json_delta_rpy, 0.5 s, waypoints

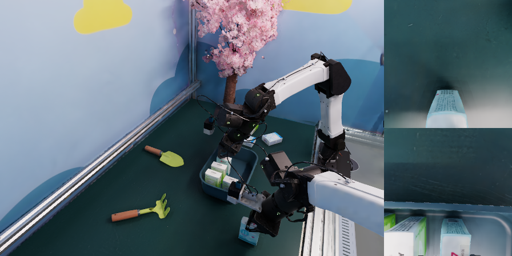R 361 -32 100, 43 0 -90, 3 -100 2, 34. L 191 189 72, 43 2 -90, 0 -100 -2, 19. Camera 157 611 651, 38 -74 -56, -89 -46 0

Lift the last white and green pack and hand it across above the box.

{"right": {"position": {"x": -14.1, "y": -118.0, "z": 24.9}, "rotation": {"roll": 0.0, "pitch": 0.6, "yaw": 26.5}, "grip": 0.78}, "left": {"position": {"x": 24.9, "y": -37.8, "z": 107.3}, "rotation": {"roll": -1.1, "pitch": -1.5, "yaw": -1.0}, "grip": 0.17}}
